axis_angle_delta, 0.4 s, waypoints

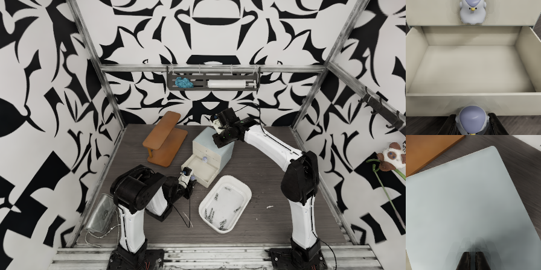R 457 -18 180, 47 29 -83, 53 -85 1, 3. L 331 107 25, 74 -55 -39, -59 -81 0, 27. Camera -120 75 820, 69 -2 -72, -1 -100 2

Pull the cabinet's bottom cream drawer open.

right position: -0.9 -0.3 -2.7; rotation: -0.49 0.87 0.00 4.9; gripper: 0.3
left position: -0.5 0.3 0.2; rotation: 0.05 0.46 -0.89 0.8; gripper: 0.0
